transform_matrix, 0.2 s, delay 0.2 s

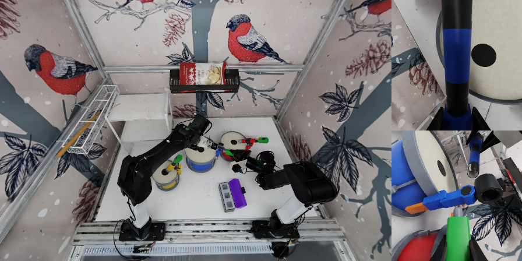R 342 -139 143, 63 77 -12, 36 -16 92, 24. L 389 57 204, 56 -7 -83, -76 36 -55, 30. Camera -124 59 879, 65 -1 -76, -1 -100 0
right matrix: -0.688 0.358 0.632 0.342 0.623 -0.157 0.767 -0.139 0.374 0.920 -0.115 0.143; gripper: 0.024
left matrix: -0.341 -0.755 0.560 0.389 -0.928 0.364 -0.074 0.057 -0.148 -0.545 -0.825 0.204; gripper: 0.030

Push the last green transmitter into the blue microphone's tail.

right matrix: -0.687 0.360 0.631 0.341 0.623 -0.156 0.767 -0.139 0.375 0.920 -0.117 0.142; gripper: 0.000
left matrix: -0.348 -0.738 0.578 0.395 -0.924 0.376 -0.077 0.051 -0.160 -0.560 -0.813 0.208; gripper: 0.000
